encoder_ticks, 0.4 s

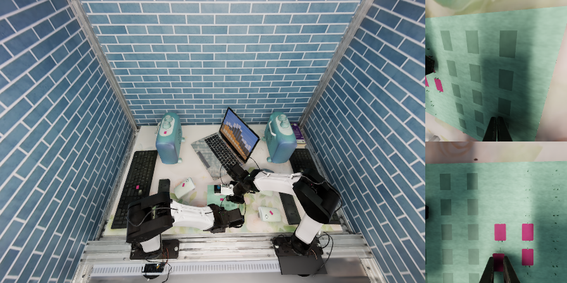R joints 45 101 54 -27 -17 -42, 215 -26 22, 0 40 -92, 100 -2 -1, 11. L joints -77 97 48 -31 -23 15, 130 33 15, 42 -6 -91, -91 -1 -42, 0. Camera -129 64 884, 64 -1 -77, -2 -100 0
2557,3195,2663,1746,1852,1572,11,1173,3149,2589,1692,1790,2217,0

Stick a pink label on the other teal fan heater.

2544,3085,2741,1601,1871,1636,0,1174,3171,2576,1705,1843,2216,0
